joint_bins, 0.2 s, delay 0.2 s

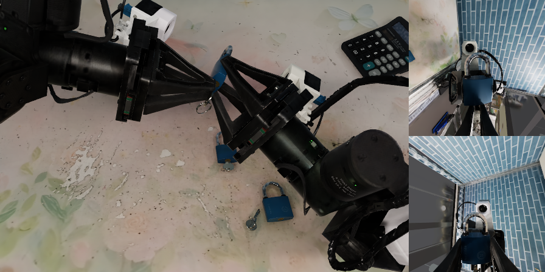R joints 53 71 22 70 5 105, 235 -24 314, 64 69 35, 1 45 -89, 37. L joints -33 73 64 -18 56 -70, 212 1 323, -3 -96 -26, 5 -27 96, 9. Camera -117 -12 716, 56 2 -83, 2 -100 -1

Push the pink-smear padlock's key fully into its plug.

128 128 127 128 128 128 0 127 127 127 129 127 128 7
